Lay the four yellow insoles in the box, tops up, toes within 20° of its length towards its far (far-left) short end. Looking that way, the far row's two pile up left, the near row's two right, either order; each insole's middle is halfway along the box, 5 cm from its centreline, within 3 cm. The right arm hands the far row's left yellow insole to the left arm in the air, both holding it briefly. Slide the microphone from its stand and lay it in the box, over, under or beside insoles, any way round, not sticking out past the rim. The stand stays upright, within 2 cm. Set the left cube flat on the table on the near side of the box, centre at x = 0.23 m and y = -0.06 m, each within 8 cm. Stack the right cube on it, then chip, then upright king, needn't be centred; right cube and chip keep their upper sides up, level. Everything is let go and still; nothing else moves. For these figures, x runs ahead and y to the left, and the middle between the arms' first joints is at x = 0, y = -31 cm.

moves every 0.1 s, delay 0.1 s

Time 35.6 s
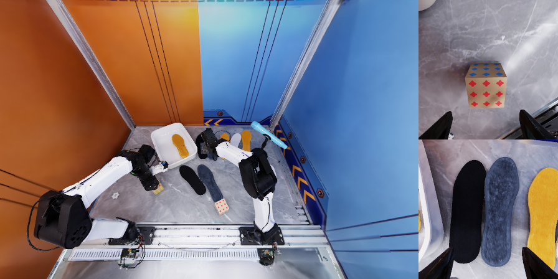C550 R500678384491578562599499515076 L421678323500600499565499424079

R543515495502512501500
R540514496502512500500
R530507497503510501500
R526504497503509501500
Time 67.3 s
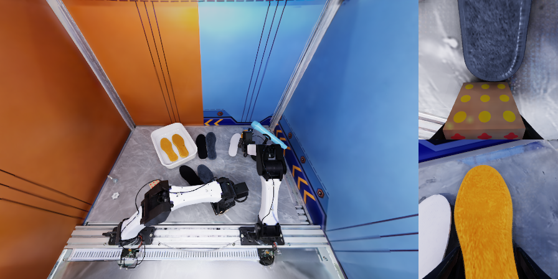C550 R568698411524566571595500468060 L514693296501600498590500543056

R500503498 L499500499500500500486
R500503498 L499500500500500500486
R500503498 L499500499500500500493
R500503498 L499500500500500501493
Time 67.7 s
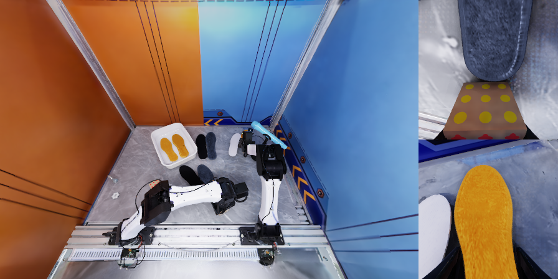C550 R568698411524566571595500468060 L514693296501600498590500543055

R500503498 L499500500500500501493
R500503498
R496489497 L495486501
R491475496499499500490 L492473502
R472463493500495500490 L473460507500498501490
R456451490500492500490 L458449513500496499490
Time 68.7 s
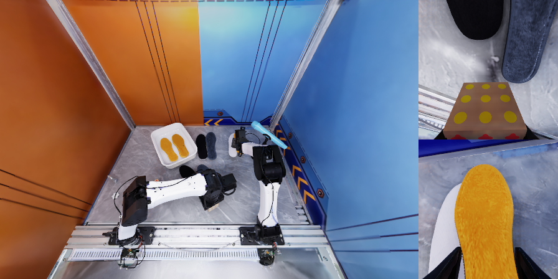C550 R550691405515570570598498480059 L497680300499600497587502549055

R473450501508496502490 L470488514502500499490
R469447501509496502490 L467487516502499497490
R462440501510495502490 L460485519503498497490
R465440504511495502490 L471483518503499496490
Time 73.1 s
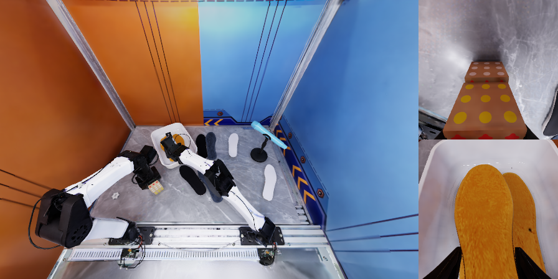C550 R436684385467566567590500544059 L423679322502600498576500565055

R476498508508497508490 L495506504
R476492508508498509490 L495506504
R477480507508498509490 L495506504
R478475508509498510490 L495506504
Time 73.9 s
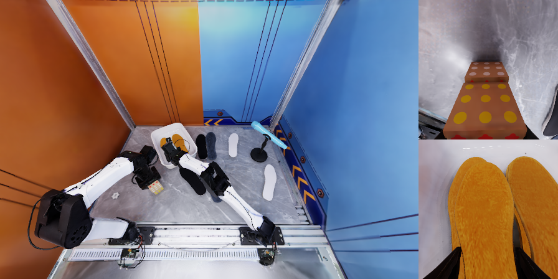C550 R433695388465564568589501545059 L423679322502600498576500565055

R486487504506498506490 L495506504
R486490504505499505490 L495506504
R487493504504499504490 L495506504
R488494503504499504490 L495506504
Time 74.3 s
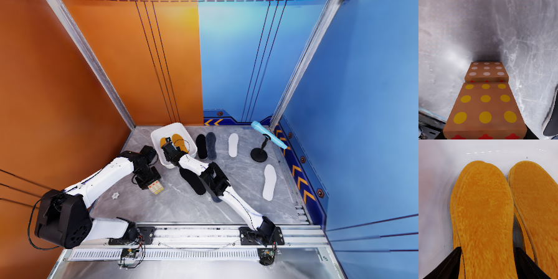C550 R431695389463562569589502546059 L423679322502600498576500565055

R491494501503499503490 L495506504
R493494499502499502490 L495506504
R493494499502499502490 L495506504
R493494499502499502490 L495506504
R493494499502499502490 L495506504
R493494499502499502490 L495506504
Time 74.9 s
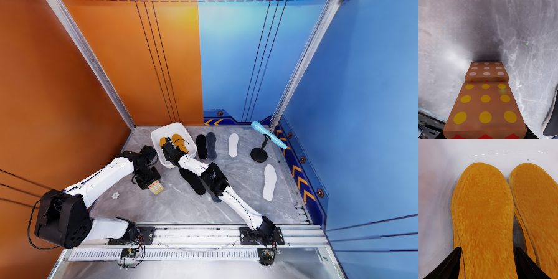C550 R430695390462561570589503546059 L423679322502600498576500565055

R493494499502499502490 L495506504
R494494499 L495506504
R496494499 L495506504
R497495499 L495506504
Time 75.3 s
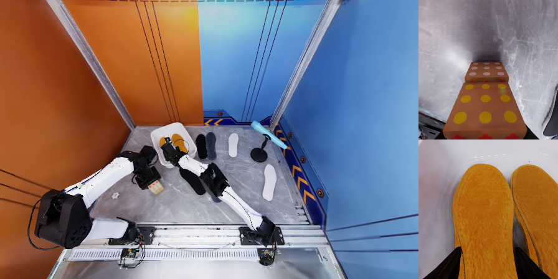C550 R429695390461560570589503546059 L423679322502600498576500565055

R497495499 L495506504
R498495500 L495506504
R500495501 L495506504
R501495502 L495506504
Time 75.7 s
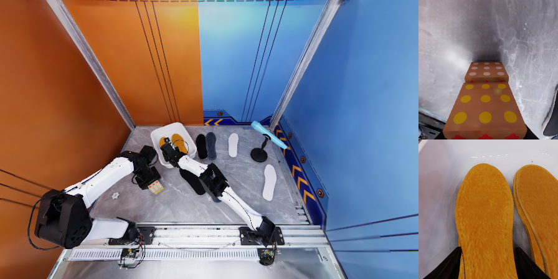C550 R428695389461559570588503547059 L423679322502600498576500565055

R501495502 L495506504
R501495502 L495506504
R501495502 L495506504
R501496502 L495506504
R500496501 L495506504
R500496501 L495506504
R500496501 L495506504
R500496501 L495506504
R500496501 L495506504
R500496500 L495506504
R500496500 L495506504
R500497500 L495506504
R500497500 L495506504
R500497500 L495506504
R500497500 L495506504
R500497500500500500514 L496502504
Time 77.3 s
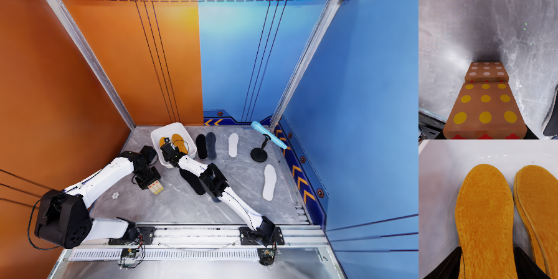C550 R428695389460559570588503547059 L423679322502600498576500565055

R500497500500500500512 L498498503
R500497500500500500509 L498498503501501502526
R500497500 L497498505502500502526
R500497500 L497498505502500502518
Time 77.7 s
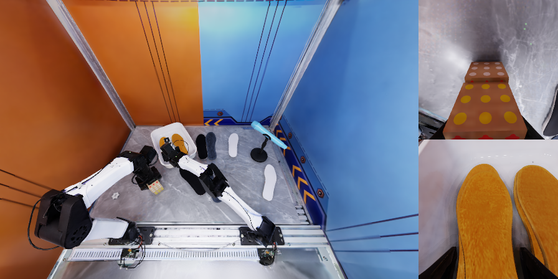C550 R428695389460559570588503547070 L423679322502600498576500565079

R500497500 L497497505
R500497500 L497497505
R500497500 L497497505
R500497500 L497497505
R500497500 L498497505
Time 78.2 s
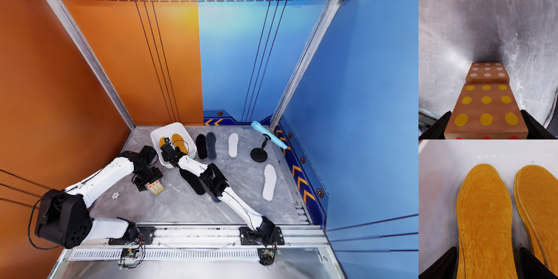C550 R428695389461559570588503547070 L422679322501600498576501565080

R500483498 L498484505
R499468495 L499471505
R504450493501500500505 L498459503
R510437492502501499505 L496456497
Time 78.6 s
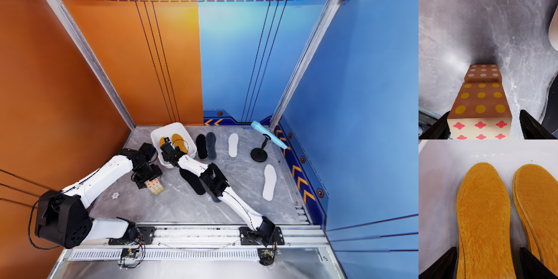C550 R429691388462561569588502547072 L423672326501600502576498565080

R522445493503502496500 L495470491497501500500
R536467494502503491500 L495484488496501500500
R546493496500504486500 L495495486495501501500
R536511499499503487500 L497497490497501500500
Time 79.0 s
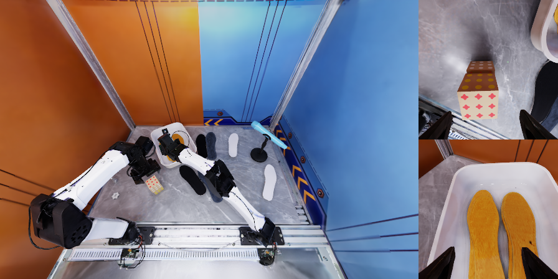C550 R434670385462558572588501547074 L422665326501600502576498565080

R540514504499504487500 L497496493
R546508506500505487500 L498496495
R552500505501505486500 L498497496
R541493506502504490500 L499497498
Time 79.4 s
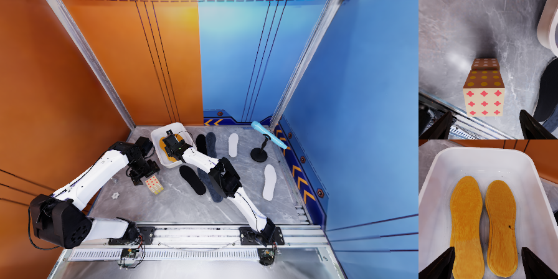C550 R447673384472564571589489545074 L422665324500600499576500565080

R541490506502504490500
R543494504502504489500
R550500502500504486500
R542503503500504488500
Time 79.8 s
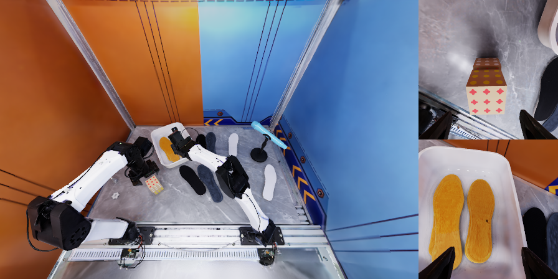C550 R458667384478564574589481543074 L421664323500600499577500564080

R543500504501504488500
R545500502501504487500
R551499501500504485500
R541499502500504488500
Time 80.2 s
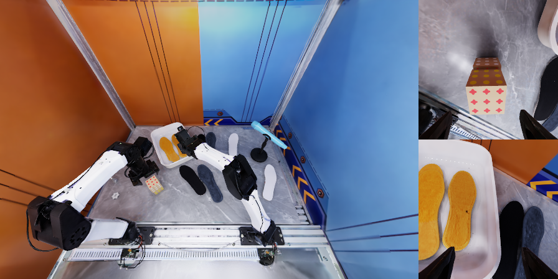C550 R470664384486565575587472540074 L421664323501600499577500564080

R543498503501505488500
R545501501500504487500
R551502499499505485500
R543502501499504488500
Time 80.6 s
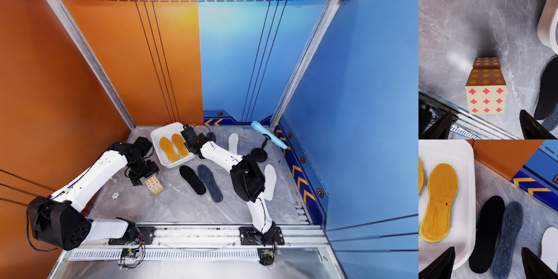C550 R481660385494565576585464537074 L421664323501600499577500564080

R543500501500504488500
R545500500500504487500
R550501499499504485500
R542502501499504487500
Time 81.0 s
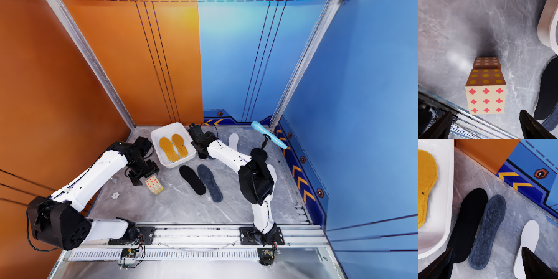C550 R493657385502564577583456535074 L421664323501600499577500564080

R543501501500504487500
R544501499499504486500
R550501498499504485500
R541500500499504488500
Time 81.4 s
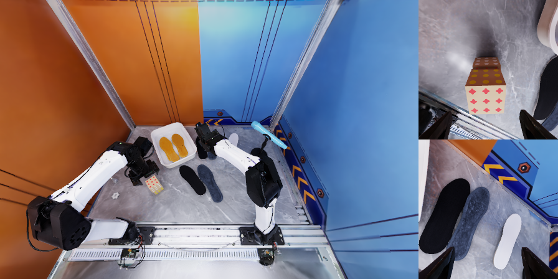C550 R505653385510563577579447532074 L421664323501600499577500564080

R543500500500504488500
R544500500499504487500
R549501499499504486500
R540500501500504488500
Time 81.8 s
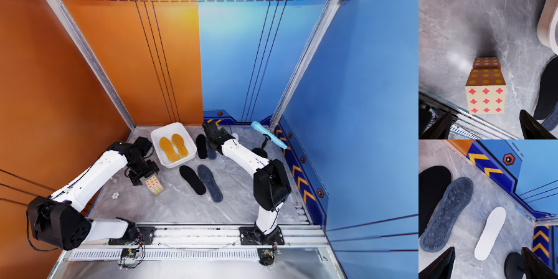C550 R517650385519561577574440530074 L421664323501600499577500564080

R540499500500504488500
R541498500500504488500
R547497500500504486500
R540498501500504489500
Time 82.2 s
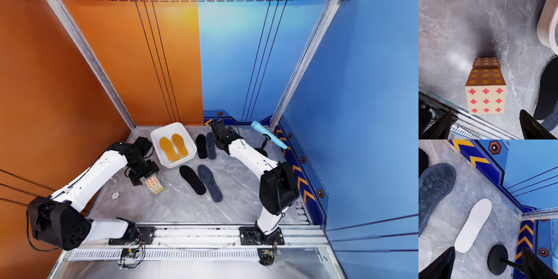C550 R529648384527558577568433528074 L421664324501600500577500564080

R539497502501504489500
R540497502501503488500
R546498501500504487500
R538499502500504489500
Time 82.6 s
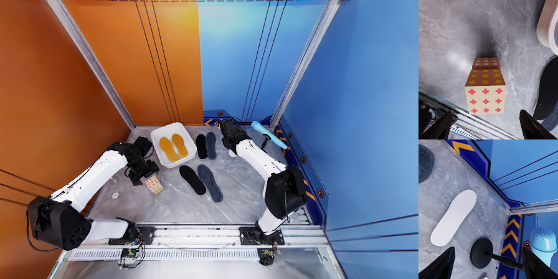C550 R541644384534555576562426525074 L421664324501600500577499564080

R538496502501503489500
R539496501500503488500
R544497500500504487500
R538497502500504489500
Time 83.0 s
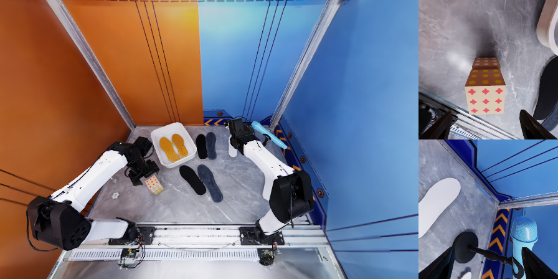C550 R553641384541551576555420523074 L421664324501600500577499564080

R532498502500503490500
R527500502500502491500
R526501501500502492500
R524502501500502493500
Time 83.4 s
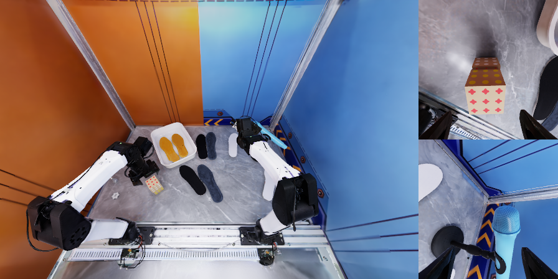C550 R561639384546547575549416522074 L421664324501600500577499564080

R520502502500502494500
R516503502500502495500
R514504501500502496500
R514505501500502496500
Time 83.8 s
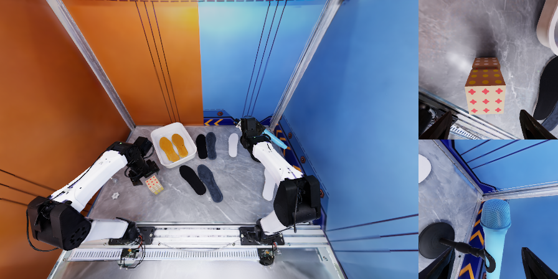C550 R565637384549544575546414521074 L421664324501600500577499564080

R515505500500502497500
R515505501500502497500
R512506501500502498500
R508507502
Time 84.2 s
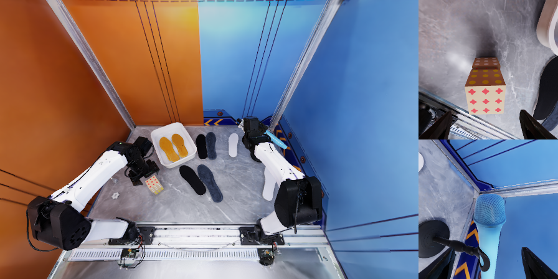C550 R569636384551542575544412520074 L421664324501600500577499564080

R505508501
R505508501
R505509501
R505509501
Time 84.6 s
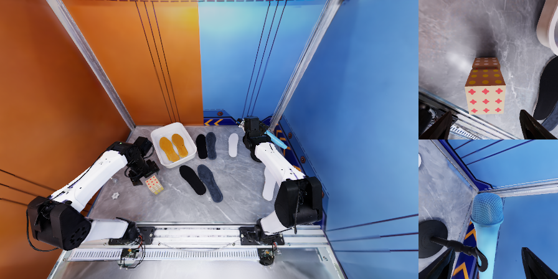C550 R569636384551542575543412520075 L421664324501600500577499564080

R504508501
R502505501
R501503502
R500504501
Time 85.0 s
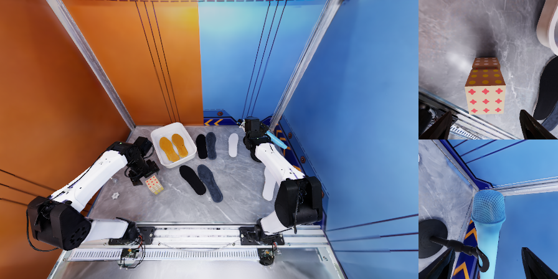C550 R570637384551542575543412519075 L421664324501600500577499564080

R500504501
R500505501
R500504500
R500504501
R500504501
R500504500
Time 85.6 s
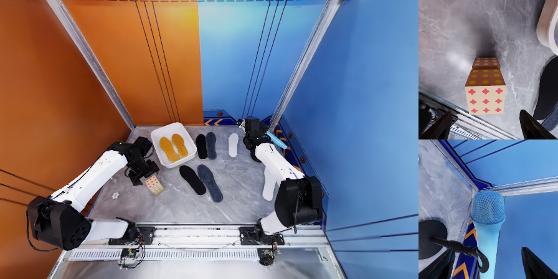C550 R570637384551542575543412520075 L421664324501600500577499564080

hold
hold
hold
R507504506
R514509513501501501500
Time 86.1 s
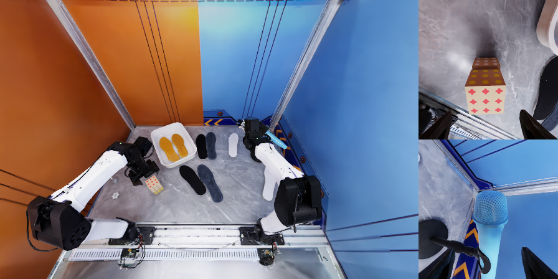C550 R570638385552542575543412520075 L421664324501600500577499564080

R518512519
R515511522
R510506523502497501500
R508500525504496501500
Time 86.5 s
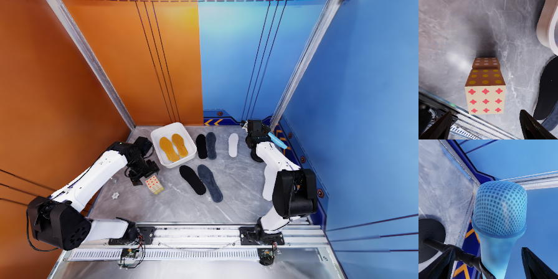C550 R577646389554545571544413521075 L421664324501600500577499564080

R503492521505496501500
R500486516505497501500
R496482511506497501500
R495483510505497501500
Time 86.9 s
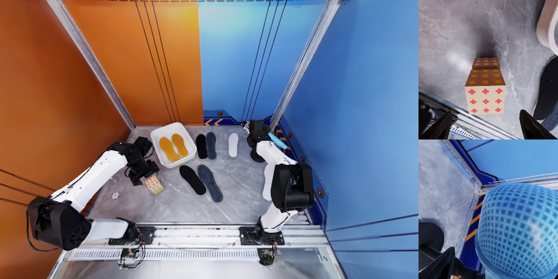C550 R579647392554544572544413521075 L421664324501600500577499564080

R496486508504497501494
R496487508504497501494
R496489506503498501488
R498493504502499501488
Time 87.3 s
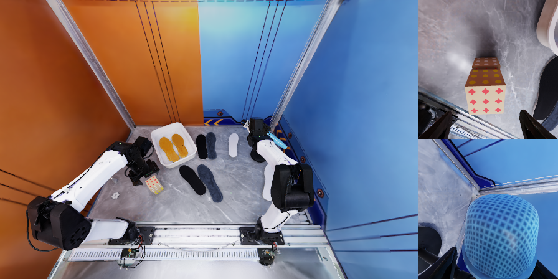C550 R578645393552543574544412520066 L421664324501600500577499564080

R499497502501499500488
R499500500500500500488
R500501499500500500488
R500501499500500500488
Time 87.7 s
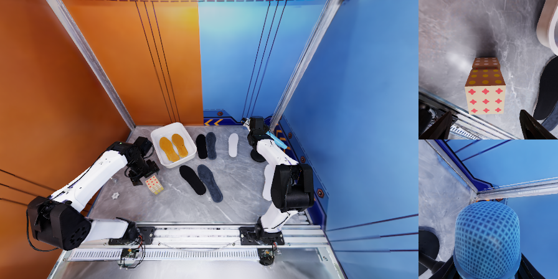C550 R578643394551542575544412519047 L421664324501600500577499564080

R500501499500500500488
R500502499500500500488
R500502499500500500488
R500501499500500500494
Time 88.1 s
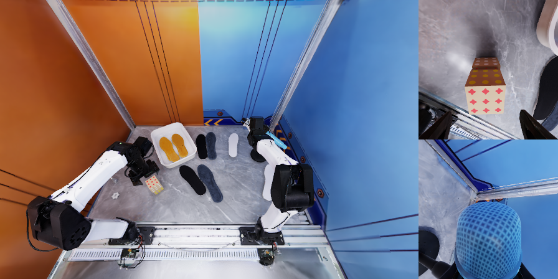C550 R578643394551542575544412519038 L421664324501600500577499564080

R500502499499500500494
R500502499499500500494
R500502499500500500504
R494499505
R488497510
R482495515
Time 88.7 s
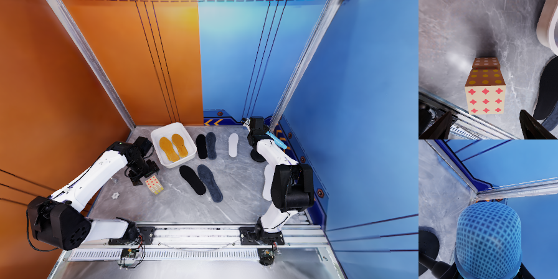C550 R578643395552542575544412519038 L421664324501600500577499564080

R478493519
R476493518
R478493517
R479493516
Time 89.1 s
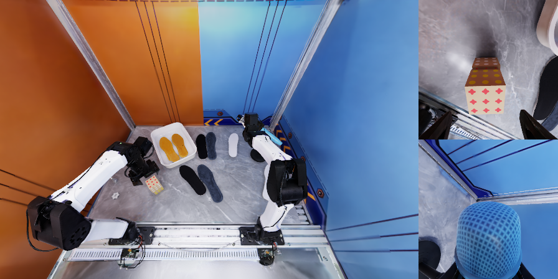C550 R571641401550541576543412519038 L421664324501600500577499564080

R478492517
R476491519498503500500
R475491520498503500500
R474491520498503500500
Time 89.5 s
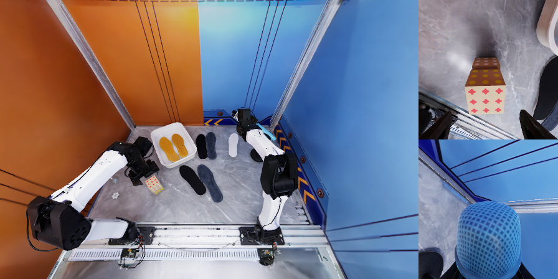C550 R563638409550541576544412518038 L421664324501600500577499564080

R474493518498503499500
R475493517497503499500
R475494517497503499500
R474497511498505502500
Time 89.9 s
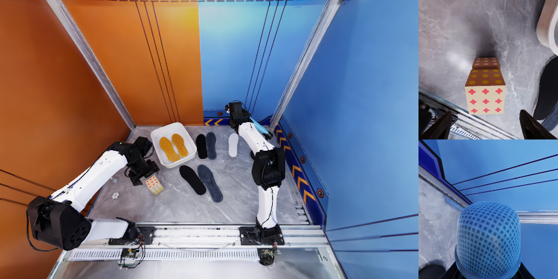C550 R553635418549541577544412518038 L421664324501600500577499564080

R474501504498506506500
R475509491496508512500
R476513483496509518500
R479517476495510521500
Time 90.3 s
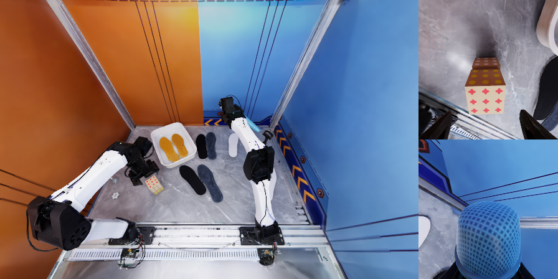C550 R544634420548545576554417515038 L421664324501600500577499564080

R478519474495510524500
R476521474495509526500
R474522474495508527500
R473522474493507526500
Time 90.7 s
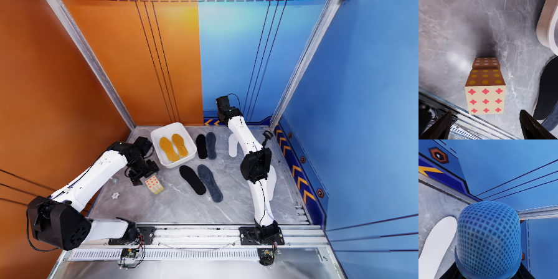C550 R537638414541557571573433511038 L421664324501600500577499564080

R473519475492507526500
R473514475491507526500
R473514475491506526500
R473520473488506525500 L510497505504504497495
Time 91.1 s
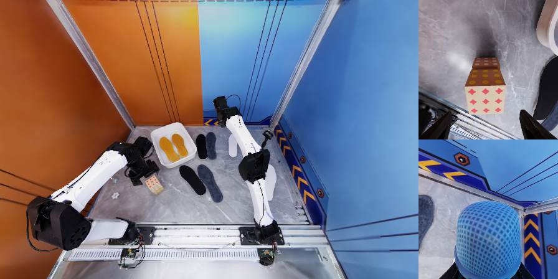C550 R529640409529568567588454509038 L421664324501600500577499564080

R473523472487505525500 L520494510507508494495
R472519472487505525500 L532490517512512490500
R471516473487505524500 L540486521515516488500
R471515471486505524500 L545484523517518486500
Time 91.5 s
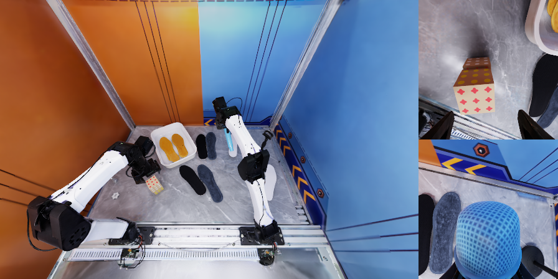C550 R522646403514580558597477508038 L427663327507600506581491558076

R471513471486505524500 L546483524518518485500
R470512472486505524500 L546482525518518485500
R471512471486505524500 L547481526519519485500
R471509469485505524500 L548480526519519484500
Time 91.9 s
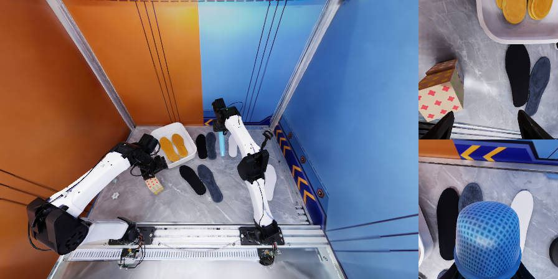C550 R514652398497588548600501504038 L438660333520596518587474542076

R470504469484505524500 L549480526520520484500
R469494471486506524500 L549479527520520484500
R469493470485507524500 L550479526520520484500
R469496469484507523500 L550480526520520484500
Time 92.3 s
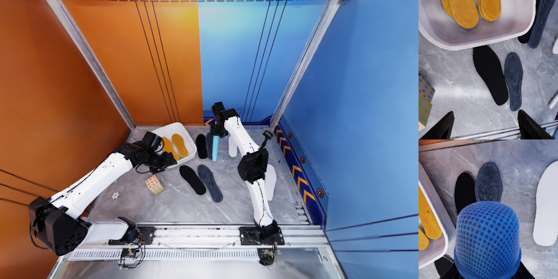C550 R507656392480591536597522496038 L450655339536589529588458522076

R469499467482507522500 L551481526519520484500
R477495473487505516500 L539487520514516488500
R478490476489505516500 L537488518514515489500
R480488478491505515500 L536487516514514489500
